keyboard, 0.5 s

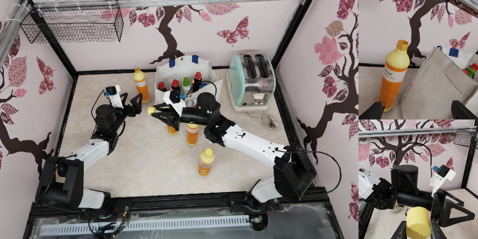R -93 636 399, -99 2 15, 15 2 99, 27. L -212 743 545, 36 11 92, 89 -34 -31, 75. Camera 962, -2 87 50, 100 2 0

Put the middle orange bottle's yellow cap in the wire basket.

R> x27 L> d20 r70 s101 k17 e15 l30 x25
